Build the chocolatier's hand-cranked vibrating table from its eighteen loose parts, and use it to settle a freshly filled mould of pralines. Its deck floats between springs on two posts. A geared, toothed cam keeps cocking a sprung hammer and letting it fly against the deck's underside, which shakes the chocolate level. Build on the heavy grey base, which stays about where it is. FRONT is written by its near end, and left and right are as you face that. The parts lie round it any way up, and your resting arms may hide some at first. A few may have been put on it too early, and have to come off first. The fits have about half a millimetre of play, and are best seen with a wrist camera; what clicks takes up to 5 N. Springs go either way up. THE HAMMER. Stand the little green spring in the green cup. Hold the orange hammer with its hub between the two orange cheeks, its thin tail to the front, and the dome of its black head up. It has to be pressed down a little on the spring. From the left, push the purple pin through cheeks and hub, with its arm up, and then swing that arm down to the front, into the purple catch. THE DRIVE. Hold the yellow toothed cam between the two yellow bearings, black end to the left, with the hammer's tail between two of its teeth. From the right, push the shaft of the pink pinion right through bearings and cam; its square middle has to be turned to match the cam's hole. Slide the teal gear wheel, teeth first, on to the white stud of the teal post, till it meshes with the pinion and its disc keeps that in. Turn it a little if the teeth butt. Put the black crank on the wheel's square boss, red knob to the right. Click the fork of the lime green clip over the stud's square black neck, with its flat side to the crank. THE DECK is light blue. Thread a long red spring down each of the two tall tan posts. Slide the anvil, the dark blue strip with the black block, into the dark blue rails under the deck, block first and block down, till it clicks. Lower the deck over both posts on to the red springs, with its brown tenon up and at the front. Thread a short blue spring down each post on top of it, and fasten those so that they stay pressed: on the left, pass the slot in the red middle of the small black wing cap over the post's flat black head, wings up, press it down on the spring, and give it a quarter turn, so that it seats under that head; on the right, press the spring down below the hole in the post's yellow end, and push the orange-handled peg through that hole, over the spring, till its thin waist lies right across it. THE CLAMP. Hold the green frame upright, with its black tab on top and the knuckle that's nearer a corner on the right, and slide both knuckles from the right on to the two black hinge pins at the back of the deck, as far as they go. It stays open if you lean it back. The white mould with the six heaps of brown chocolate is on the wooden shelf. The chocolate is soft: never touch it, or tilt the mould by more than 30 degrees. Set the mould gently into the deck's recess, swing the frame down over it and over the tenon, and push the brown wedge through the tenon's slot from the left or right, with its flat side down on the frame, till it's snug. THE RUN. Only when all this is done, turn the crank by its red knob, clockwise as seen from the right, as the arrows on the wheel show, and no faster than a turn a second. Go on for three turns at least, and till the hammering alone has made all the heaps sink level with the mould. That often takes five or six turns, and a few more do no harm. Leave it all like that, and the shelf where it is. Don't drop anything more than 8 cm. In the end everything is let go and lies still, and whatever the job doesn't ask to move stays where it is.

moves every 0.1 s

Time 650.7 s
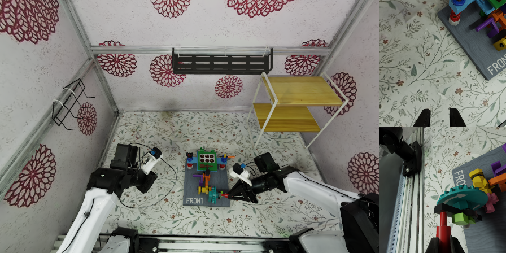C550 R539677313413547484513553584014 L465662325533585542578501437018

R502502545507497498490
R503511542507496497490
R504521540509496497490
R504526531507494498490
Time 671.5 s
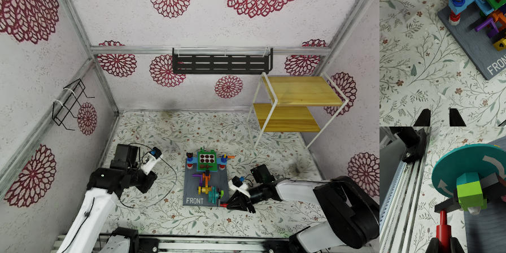C550 R539691305411541480502547588014 L465662325533585542578501437018

R495468491494504502490
R495465499495504502490
R496464508496503502490
R497462517498503502490
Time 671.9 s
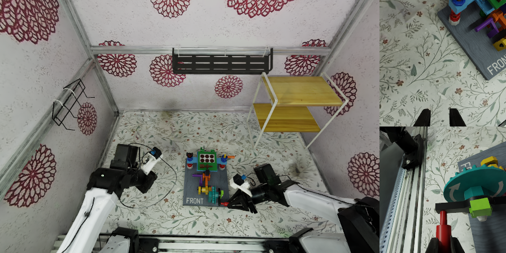C550 R539684305412545484509548587014 L465662325533585542578501437018

R498466527499502501490
R498469535502502501490
R500477543504501500490
R501487546506499499490
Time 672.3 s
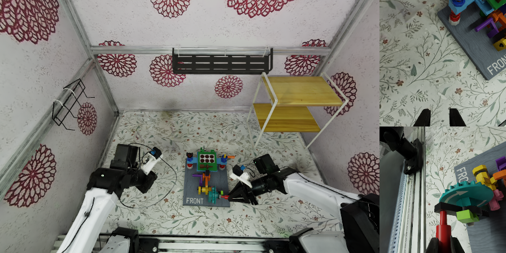C550 R539678311414547482512554583014 L465662325533585542578501437018

R502497550508498499490
R502508548510497498490
R503518540509495498490
R503523532508494498490
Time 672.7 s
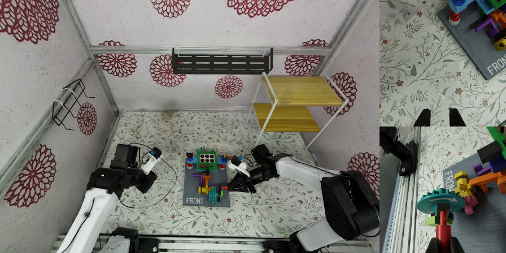C550 R540680320415548479511555583014 L465662325533585542578501437018

R502522528509496497490
R501521516507496499490
R501519510506497500490
R500523507504497500490
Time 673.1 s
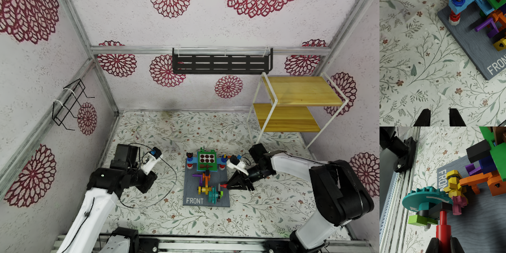C550 R540684323414546477506553585014 L465662325533585542578501437018

R501523507503498499490
R501523505503499499490
R501518501
R500516499502499500490
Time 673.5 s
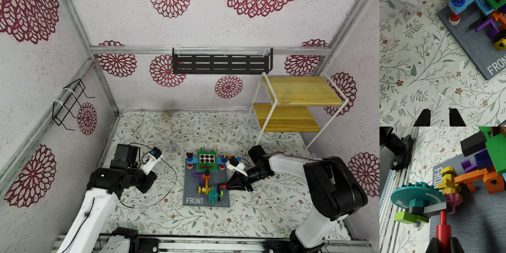C550 R540687324414546478505551586014 L465662325533585542578501437018

R500517497
R499517495499499500490
R499518493
R499516494
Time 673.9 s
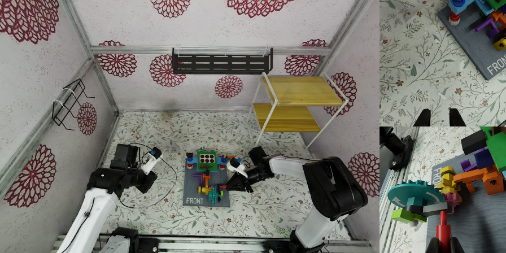C550 R540688324413544479504548588014 L465662325533585542578501437018

R499515494497499498490
R499514494496499498490
R499514494496499498490
R499514494496499497490
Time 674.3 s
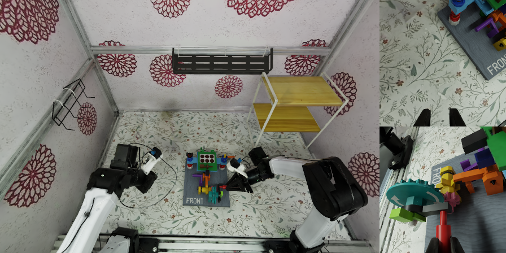C550 R540689324413544480503547588014 L465662325533585542578501437018

R499514494496499497490
R499513494496499497490
R499513494496499497490
R499513494495499497490
R499513494495499497490
R502506498497500498521
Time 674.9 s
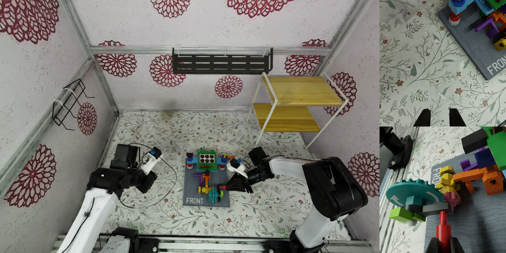C550 R540689324413544480503547588016 L465662325533585542578501437018

R504499502500501500521
R504499501500501500517
R504499501
R503499500
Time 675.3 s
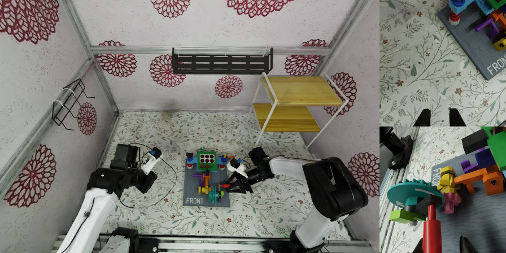C550 R540689324413544480503547588034 L465662325533585542578501437018

R502500500
R502500500
R502500500
R502500500
R502500500
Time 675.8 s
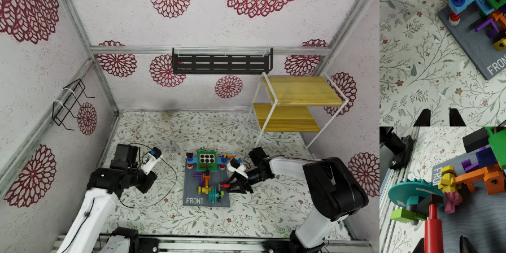C550 R540688323413544480503547588034 L465662325533585542578501437018

hold
hold
hold
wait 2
R506498499496500498500
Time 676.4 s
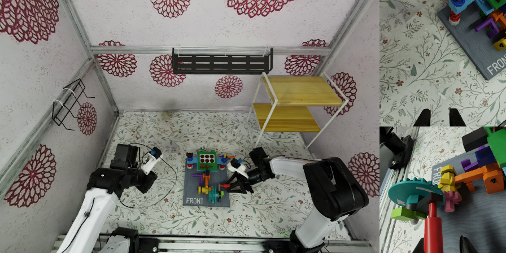C550 R541689323413544480504548588034 L465662325533585542578501437018

R513496496493500497500
R519492500493500496500
R523490503495500496500
R525490505499502493500
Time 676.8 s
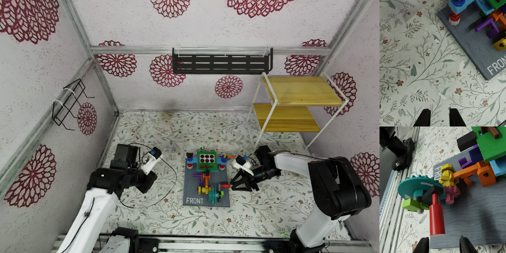C550 R547685325412544480506551586034 L465662325533585542578501437018

R526493504502504490500
R526493502504507485500
R526489503507510482500
R527490500505514480500
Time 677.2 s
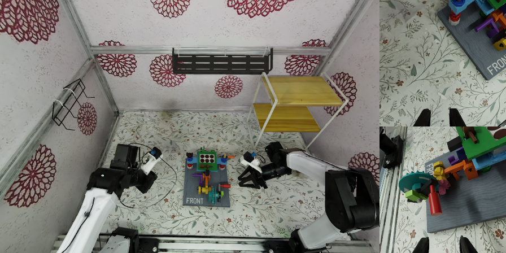C550 R554679326416554492518542589034 L465662325533585542578501437018

R529494497502517478500
R529496498500519478500
R530496500500520478500
R531496501500521478500
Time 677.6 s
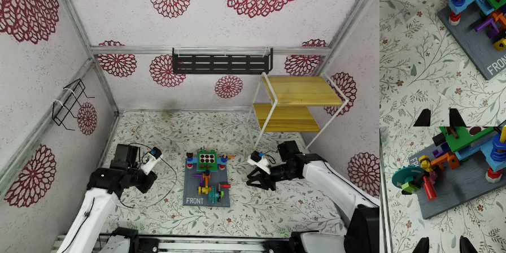C550 R561673325426567509539531587034 L465662325533585542578501437018

R532496501500522478500
R532496501500522478500
R532495501501523478500
R533493503502523479500
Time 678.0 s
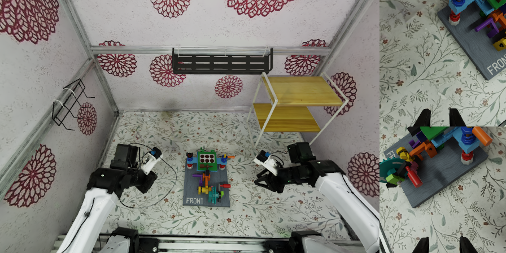C550 R569668324443578525559519578034 L465662325533585542578501437018

R533489505503523479500
R530487508504521481500
R526484509505519483500
R518485510505515488500
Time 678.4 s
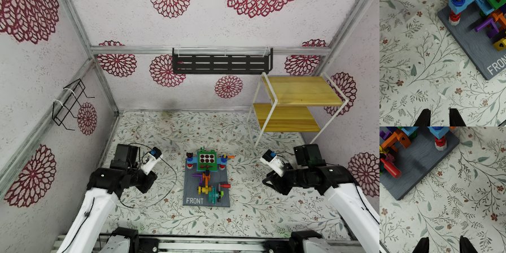C550 R576665323460585535574507567034 L465662325533585542578501437018

R512486510505511492500
R508489511504508495500
R506492511504505496500
R504492511504504496500
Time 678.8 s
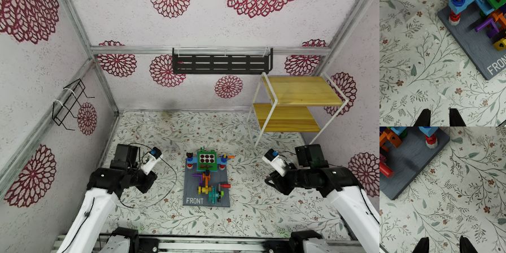C550 R578664323465586538577504563034 L465662325533585542578501437018

R503492511504503497500
R503492510504503497500
R503492511504503497500
R502493510504502498500
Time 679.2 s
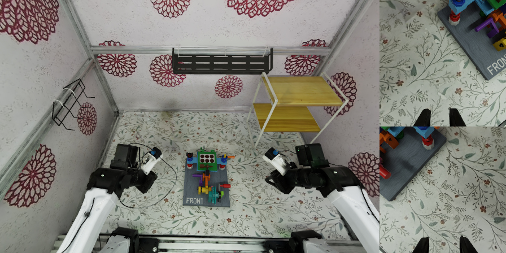C550 R578662324467586539579502562034 L465662325533585542578501437018

R501496507503502498500
R501499506
R500500504
R500500503
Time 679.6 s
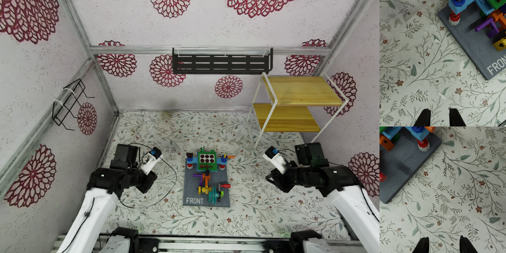C550 R579662325469586541579499561034 L465662325533585542578501437018

hold
hold
hold
hold
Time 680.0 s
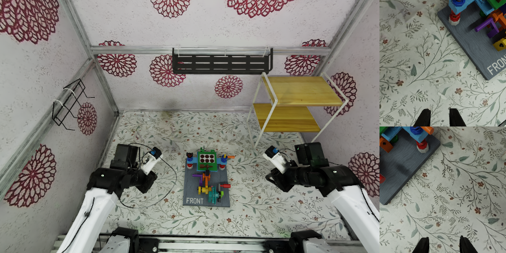C550 R579662325469585542580499560034 L465662325533585542578501437018

hold
hold
hold
hold
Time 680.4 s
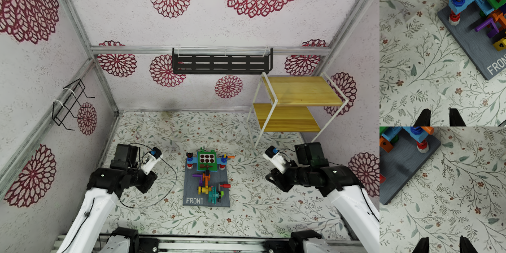C550 R579662325469585542580499561034 L465662325533585542578501437018

hold
hold
hold
hold
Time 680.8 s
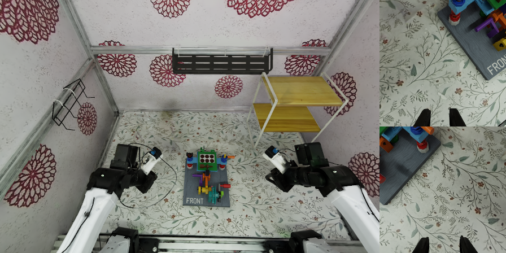C550 R579662325469585542580499561034 L465662325533585542578501437018

hold
hold
hold
hold
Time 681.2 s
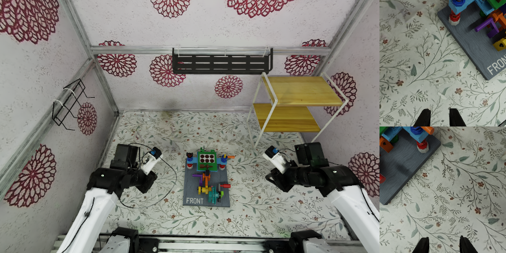C550 R579662325469585542580499561034 L465662325533585542578501437018

done
